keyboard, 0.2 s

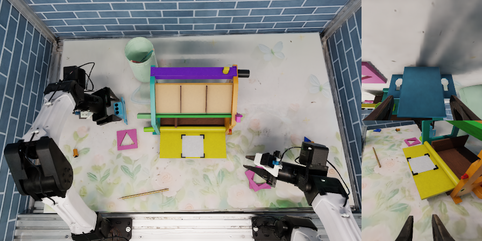R 205 755 60, -83 47 29, 33 0 94, 24. L -258 817 263, 50 86 9, -17 0 98, 75. Camera 868, -2 97 26, 100 2 0

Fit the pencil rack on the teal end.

L> d1 f1
